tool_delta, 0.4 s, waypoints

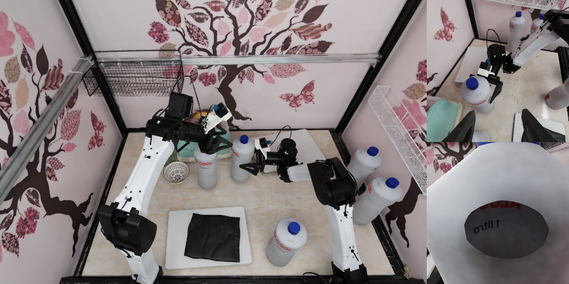R 105 774 590, -100 0 8, 8 0 100, 94. L 27 550 495, 83 50 24, 29 -1 -96, 53. Camera 918, -2 75 66, 100 2 0

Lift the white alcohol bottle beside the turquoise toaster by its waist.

R495501499500499503501 L500500500500500500501
